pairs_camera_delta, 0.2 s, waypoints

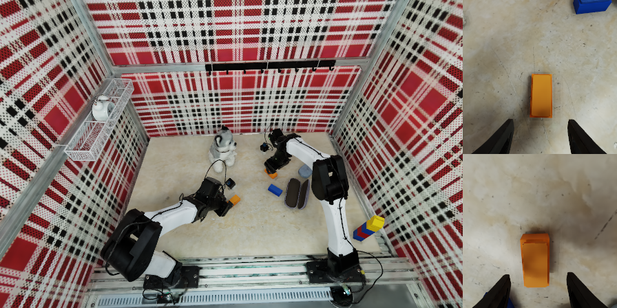R 215 77 1020, -9 54 84, 81 -46 37, 56. L -21 211 889, 48 14 86, 69 54 -48, 58. Camera 881, -2 -65 -76

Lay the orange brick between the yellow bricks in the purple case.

R: position x=-5 y=+11 z=+17 rotation rx=-0.3 ry=+0.1 rz=+0.1 grip=-1 | L: position x=+0 y=+0 z=+0 rotation rx=-0.1 ry=-0.1 rz=+0.0 grip=-1
